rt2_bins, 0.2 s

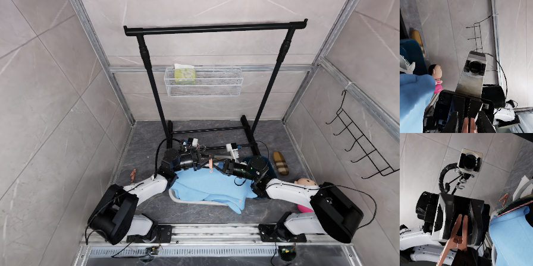R 237 12 247, 28 96 3, 35 -7 -93, 3. L 264 21 260, 24 -97 2, -14 -1 99, 17. Camera -129 70 890, 65 0 -76, 0 -100 -1

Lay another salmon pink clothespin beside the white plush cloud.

0 128 128 128 128 127 128 255 127 128 128 128 128 128 255
